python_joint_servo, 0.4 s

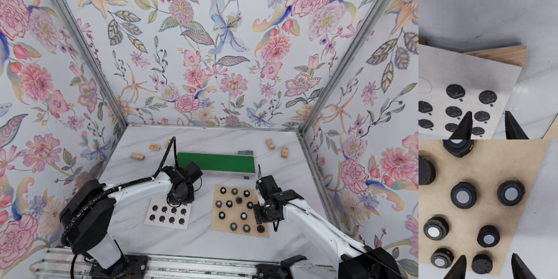R joints 19 73 38 -48 2 9, 199 -238 49, 12 3 -99, 18 -98 0, 49. L joints -43 101 65 -49 -3 -52, 247 98 54, 11 -1 -99, 18 -98 3, 37. Camera -44 -36 809, 65 4 -76, 6 -100 -1
right.servo_j([0.328, 1.279, 0.671, -0.845, 0.037, 0.153])
right.gripper.move(0.049)
left.servo_j([-0.744, 1.755, 1.127, -0.856, -0.056, -0.912])
left.gripper.move(0.037)

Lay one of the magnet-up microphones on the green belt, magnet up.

right.gripper.move(0.048)
left.servo_j([-0.742, 1.762, 1.131, -0.874, -0.053, -0.910])
